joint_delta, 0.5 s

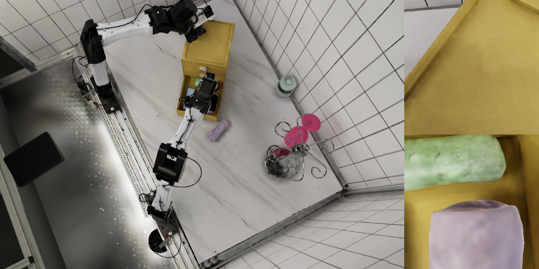R joints 39 123 101 -41 -2 -7, 393 41 96, 32 33 -89, 74 -67 2, 30. L joints -5 101 93 -39 0 0, 486 265 236, 69 -6 -73, -8 -100 0, 0. Camera 163 -364 1391, 10 20 -97, 89 -45 0

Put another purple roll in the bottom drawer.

R512556456563485476484 L497505498487495497500
